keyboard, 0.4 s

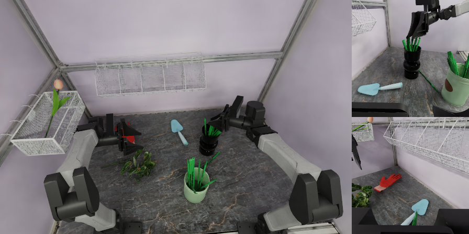R 158 617 503, -85 20 50, 51 3 86, 28. L -173 636 413, 95 18 26, 27 -2 -96, 74. Camera 858, -1 75 66, 100 2 0

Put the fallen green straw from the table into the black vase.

R> d35 r53 s18 x1 L> x1
